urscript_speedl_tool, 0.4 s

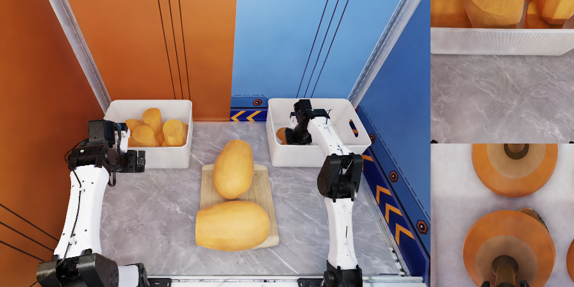R 338 798 681, -1 95 31, 100 0 1, 23. L -287 626 457, 0 83 56, 100 0 0, 93. Camera 873, 0 76 65, 100 1 0

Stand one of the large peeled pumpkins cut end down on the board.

speedl(in_tool([0.001, -0.001, -0.001, 0.00, -0.01, 0.00]), a=5) # right
rq_move(96) # right
speedl(in_tool([0.000, 0.000, 0.000, 0.00, 0.00, 0.00]), a=5) # left
rq_move(0) # left
